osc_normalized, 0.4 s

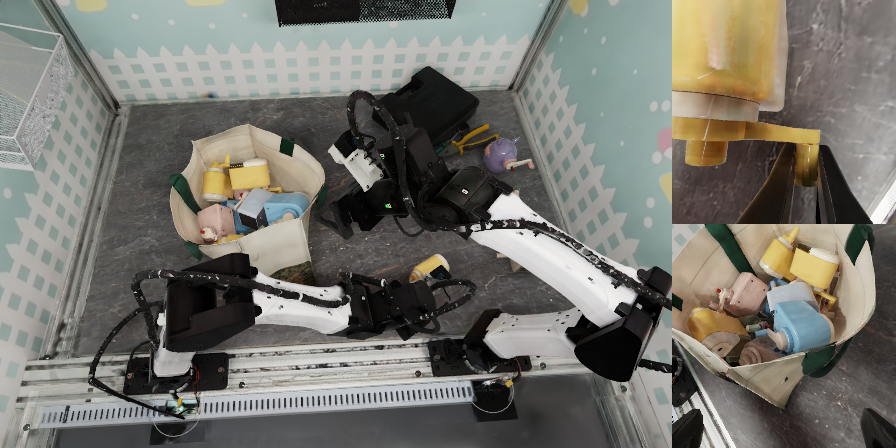R 224 -29 264, 36 68 -64, 72 -64 -28, 94. L 106 -188 42, 36 -58 -73, -87 -49 -3, 9. Camera -158 1 873, 49 -3 -87, -6 -100 0

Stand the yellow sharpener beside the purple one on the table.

[0.000, 0.000, 0.000, 0.000, 0.000, 0.000, -1.00, 0.001, -0.008, -0.017, -0.011, 0.001, 0.000, 1.00]
